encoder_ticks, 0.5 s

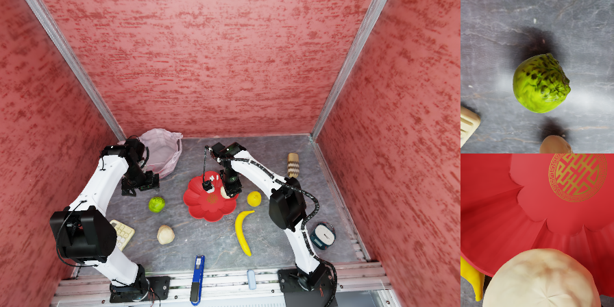R joints 37 128 119 -81 -4 -68, 336 -36 110, -4 4 -100, 96 27 -3, 58. L joints 0 101 91 -81 0 -12, 318 306 160, -2 0 -100, 21 -98 0, 89. Camera -62 -17 865, 62 -3 -78, -5 -100 0
2464,3501,3399,1125,2002,1269,58,2050,3192,3088,1125,2049,1911,89

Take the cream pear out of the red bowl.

2221,3203,3071,1154,2001,999,17,2050,3192,3088,1125,2049,1911,90
